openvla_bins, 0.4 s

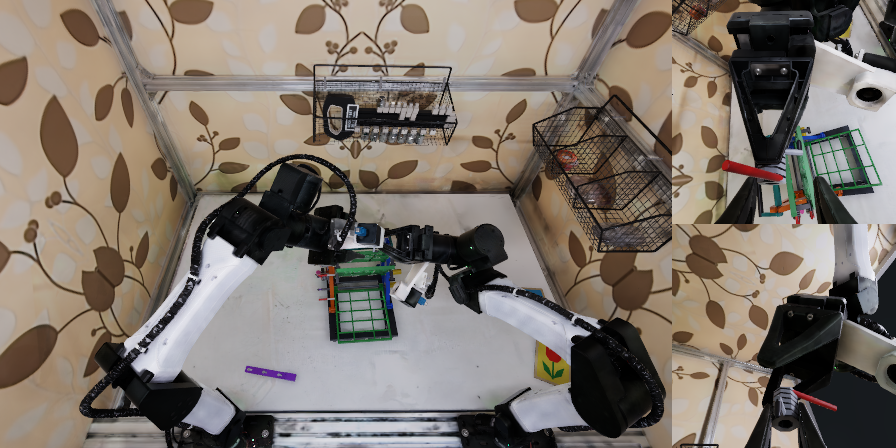R 76 30 652, -98 -14 -17, 19 -17 -97, 16. L 42 37 650, 75 21 63, -12 98 -19, 40. Camera 898, 0 -63 -77

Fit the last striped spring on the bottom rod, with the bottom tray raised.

128 128 128 128 128 128 0 128 127 128 127 129 129 112
